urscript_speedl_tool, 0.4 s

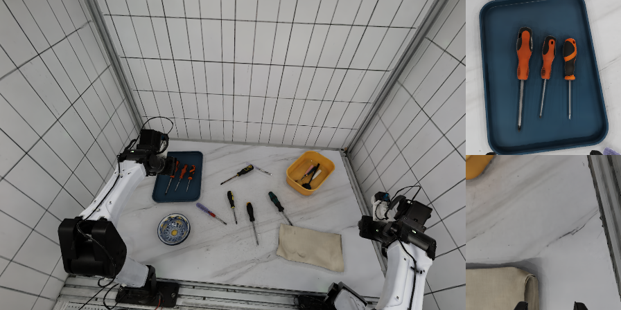R 461 682 298, 14 83 54, 97 1 -26, 30. L -252 653 520, 3 83 55, 100 1 -8, 59. Camera 857, 1 74 67, 100 -2 0

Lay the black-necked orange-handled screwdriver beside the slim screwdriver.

speedl(in_tool([0.000, 0.000, 0.000, 0.00, 0.00, 0.00]), a=5) # right
rq_move(172) # right
speedl(in_tool([0.003, 0.001, -0.004, 0.00, 0.01, 0.00]), a=5) # left
rq_move(90) # left
